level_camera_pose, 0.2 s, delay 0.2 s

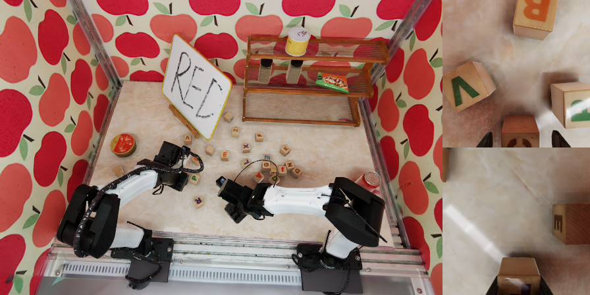R 38 925 298, -24 94 25, 73 0 68, 30. L -168 922 405, 15 94 31, 89 1 -46, 48. Camera 955, -1 86 51, 100 1 0
R510731324476594525573500568030 L458731351515594531589501454048

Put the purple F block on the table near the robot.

R510733325477594525573500568016 L458733351516594531589501454048
